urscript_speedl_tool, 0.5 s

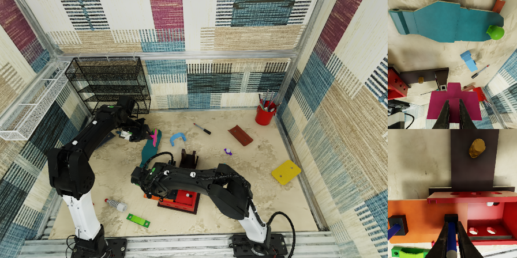R -118 807 317, 6 97 25, 98 -1 -22, 14. L -211 709 536, 49 85 18, 5 -24 97, 11. Camera 881, -1 77 63, 100 2 0

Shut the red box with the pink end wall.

speedl(in_tool([0.000, 0.035, 0.001, 0.00, 0.00, 0.00]), a=5) # right
rq_move(218) # right
speedl(in_tool([0.000, 0.000, 0.000, 0.00, 0.00, 0.00]), a=5) # left
rq_move(255) # left
